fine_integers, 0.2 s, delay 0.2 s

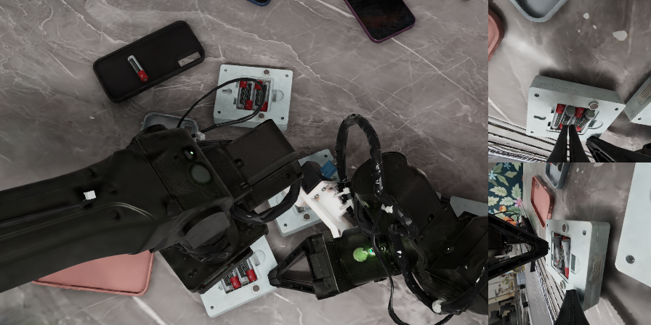R 126 -7 38, -14 84 -52, 25 -48 -84, 0. L 143 57 55, -7 -10 -99, 63 -78 4, 5. Camera 11 13 723, 35 3 -94, 1 -100 -3
12599,-654,3764,-20879,-3595,2,0,14315,5667,5459,28873,10215,-1591,481

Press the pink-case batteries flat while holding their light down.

11905,-1924,2035,-21565,-3209,449,0,14745,5445,5378,28912,10254,-1608,344
